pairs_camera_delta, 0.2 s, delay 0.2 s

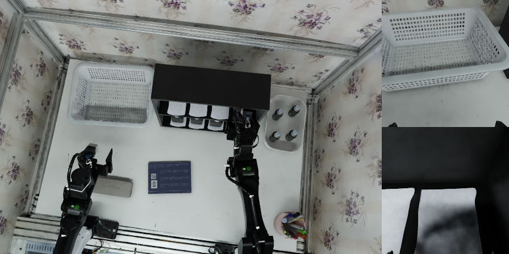R 188 -35 1277, 9 -75 66, 99 11 -1, 74. L -339 87 1297, 17 -77 61, 98 19 -4, 74. Camera 1481, 1 -23 -97

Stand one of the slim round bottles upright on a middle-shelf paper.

R: position x=+5 y=+69 z=+0 rotation rx=-7.5 ry=-2.2 rz=+1.0 grip=-1 | L: position x=+0 y=+0 z=+0 grip=-1
